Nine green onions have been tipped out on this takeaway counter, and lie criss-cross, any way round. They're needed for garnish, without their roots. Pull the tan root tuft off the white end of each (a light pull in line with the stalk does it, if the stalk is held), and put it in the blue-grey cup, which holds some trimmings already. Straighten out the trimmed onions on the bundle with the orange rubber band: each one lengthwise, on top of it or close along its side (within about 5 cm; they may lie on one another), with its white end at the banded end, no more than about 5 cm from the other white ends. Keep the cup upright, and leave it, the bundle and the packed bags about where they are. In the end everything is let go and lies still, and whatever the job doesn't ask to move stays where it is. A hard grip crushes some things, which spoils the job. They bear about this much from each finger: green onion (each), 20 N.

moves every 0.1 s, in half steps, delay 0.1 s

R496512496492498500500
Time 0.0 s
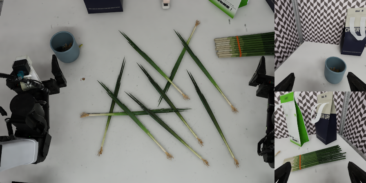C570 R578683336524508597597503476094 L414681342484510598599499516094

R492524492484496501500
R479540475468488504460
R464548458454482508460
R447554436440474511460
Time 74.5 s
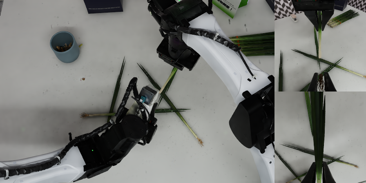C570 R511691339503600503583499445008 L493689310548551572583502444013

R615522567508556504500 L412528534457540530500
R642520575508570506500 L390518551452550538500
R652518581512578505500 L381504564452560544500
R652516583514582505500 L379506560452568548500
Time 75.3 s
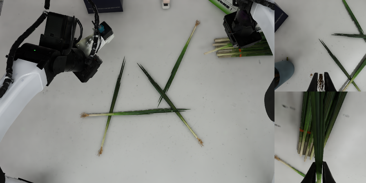C570 R557701362505600506529504404008 L454685344533587536561509421013

R550528540510536502500 L367516556465570564500
R519530525508522502500 L363516561469566566500
R501526512504512500500 L386520547475556555500
R498526502502506500500 L410522536480546545500
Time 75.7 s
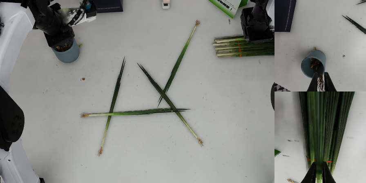C570 R567706367505600508510508401008 L434683362512597523533517407013

R498518500 L448526506481532529500
R498512498 L472526493485522517500
R498498504 L487526485484512509500
R498496504 L493526488488508505500
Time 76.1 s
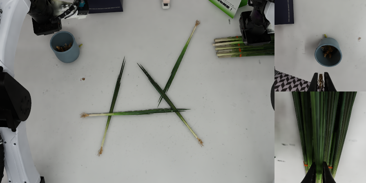C570 R567709367505600507509507401008 L425682367501598519516519403013

R498494502 L496526492490504500500
R498494500 L498530494490502500500
R498494500 L498530494490502500500
R498494500 L498528494490502500500
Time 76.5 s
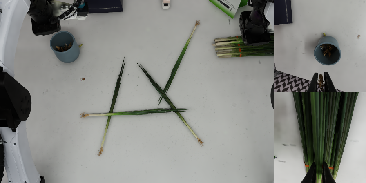C570 R567710367505600508508507401008 L425682367500598518514518403013

R498490502 L498526494490502500500
R498490502 L498520494492500500500
R498490502 L498508496
R500492500
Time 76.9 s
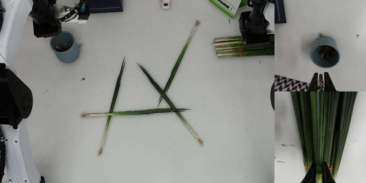C570 R566710367505600508508507401008 L425686366500599514513514402013

R500492502
R502492500
R500492502 L500496502
R500492500 L500496502
R500492500
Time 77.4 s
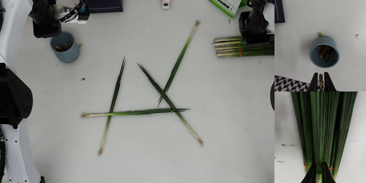C570 R566710367505600508508507401008 L425686365500599513513513402013

R500492500
R500496500
hold
hold
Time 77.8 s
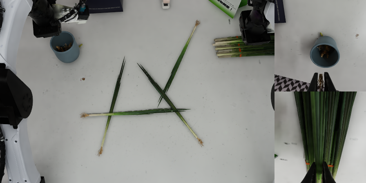C570 R566709367505599509508508401008 L425686366500599514513514402013

hold
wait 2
R500502500498500500510 L502508500
R500502500498500500510 L500514500498500498500
R500500502500500500506 L502544500490500500500
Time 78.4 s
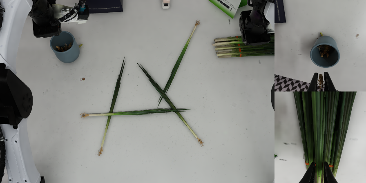C570 R566709367505599509508508401015 L424686366500599514513514402013

R500500504 L502572498482500501500
R500484504504500500500 L502598498476500501500
R500468504506500500500 L502606496474500501500
R494452502510496502500 L502574498482500501500
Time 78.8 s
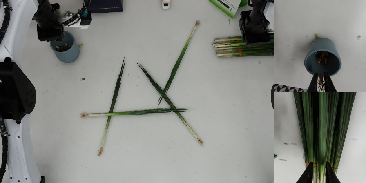C570 R566709367505599509508508401017 L424696365499600505513505401013

R488436503514490501500 L502542500492500498500
R457444484512464501512 L502512502498500498505
R428466465504438502512 L502502502500500498505
R391496441496404500506
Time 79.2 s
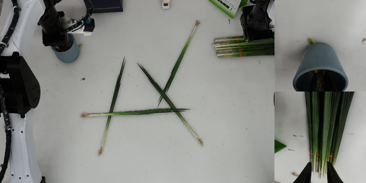C570 R564701366505599514515513402026 L424703365499600498514499401016

R369510432492380498500 L504502500
R358514421492364498500 L504498500502500498500
R356504423494356498500 L504492500
R360500425498354498500 L504462500510500498500
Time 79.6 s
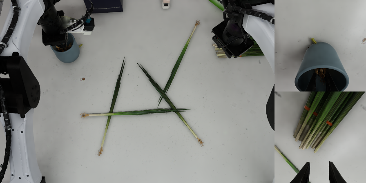C570 R544702354500600509566506425029 L424703365499600499514499401017

R362500424498354496500 L504434500516500497500
R364504420498354496500 L504406500524500497500
R366506418498354494500 L504382502530500497500
R368506414498354494500 L504396502526500497500
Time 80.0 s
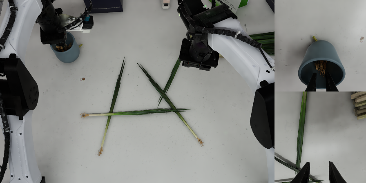C570 R520702342497600506599503488029 L424697365499600503514504401017

R370506414500354494500 L504424502520500497500
R372508414500354492500 L504460500510500498500
R372510418502354492500 L504474500506502498500
R372516422502356492500 L504476500506502498500
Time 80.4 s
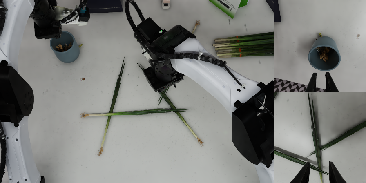C570 R497701328495600506582500557029 L424689366499599511514511402017

R376530422501356488500 L504476500506500498500
R392538427499370488500 L504478498
R409536436500384490500 L504478498
R444530459498416492500 L504478498
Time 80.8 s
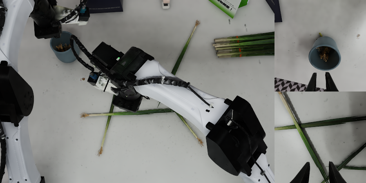C570 R475701316492599508526495596029 L424688366500599511514511402017

R471528475498444492500 L502480498
R491528488496468492500 L502482498
R502528494494482492500 L502492498
R506530496492490494500
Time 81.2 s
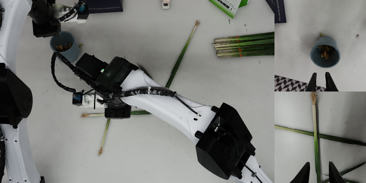C570 R469701313492599508499491600029 L424685366501599514514514402017

R506530494492494494500 L500506498
R506530494492496494500 L500508498
R506530494492496494500 L500508498
R504528494492498496500 L500508498
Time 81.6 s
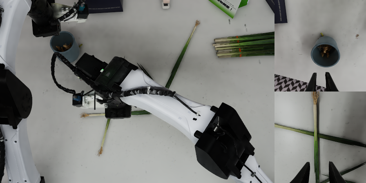C570 R469702313493599508496492600029 L425685366501599514514514402017

R502518494492498498500 L500504500
R500508494
R500500496
hold
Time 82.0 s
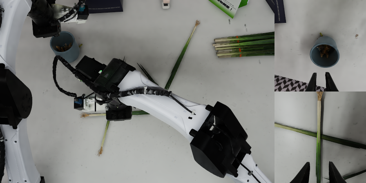C570 R469705312494600505494495600029 L424685366501599514514513402017

hold
hold
hold
hold
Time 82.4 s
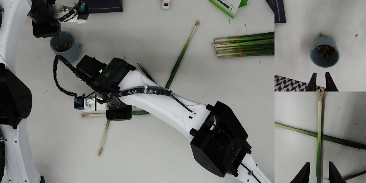C570 R469705312494600504494496600029 L424685365501599514514513402017

hold
R498506500
R498512500500502498500
R500538500498504494500
R500562498494506490500
R502568500493508488500
R500560500496508490500
R498536502498506494500
